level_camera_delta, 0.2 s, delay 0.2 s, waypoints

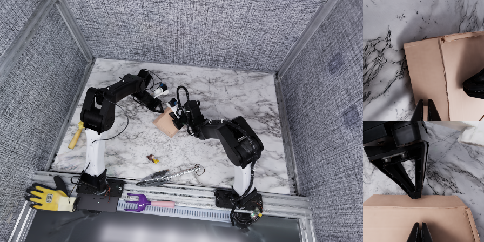R -36 862 483, -66 53 53, 63 1 78, 4. L -91 880 514, 60 78 -17, 54 -55 -64, 6. Camera 915, 1 89 46, 100 -2 0

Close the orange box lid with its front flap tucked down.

R508527489492500494499 L498503499498500502499
